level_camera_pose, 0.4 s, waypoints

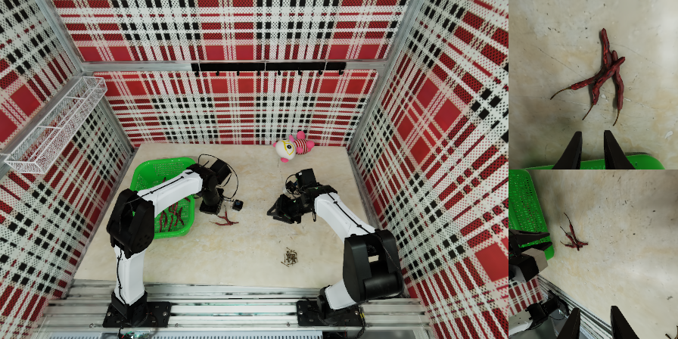R 66 750 417, -67 73 13, 72 69 -13, 26. L -154 812 474, 5 100 8, -21 8 -97, 19. Camera 878, 0 77 64, 100 0 0
R516687354433573513572569487026 L462703368505600508479508403019

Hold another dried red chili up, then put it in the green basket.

R515688355431572513570570487026 L464706369505599509477510403020
